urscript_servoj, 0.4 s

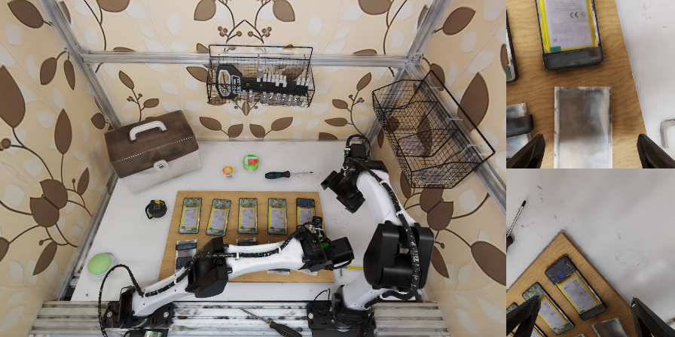R joints -5 92 75 -58 -2 41, 340 -325 141, 26 1 -97, -69 -70 -19, 88. L joints -78 146 134 -62 -23 -63, 176 -230 62, 42 -18 -89, -23 -97 8, 84. Camera -123 -33 894, 61 0 -79, 0 -100 1
servoj([-0.0848, 1.5983, 1.3140, -1.0208, -0.0313, 0.7131]) # right
rq_move(9) # right
servoj([-1.3599, 2.5461, 2.3461, -1.0755, -0.3948, -1.0922]) # left
rq_move(21) # left

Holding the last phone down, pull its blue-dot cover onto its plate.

servoj([0.0125, 1.7407, 1.3673, -1.0140, -0.0303, 0.4632]) # right
rq_move(7) # right
servoj([-1.3000, 2.5579, 2.4468, -1.0439, -0.4567, -0.6435]) # left
rq_move(145) # left
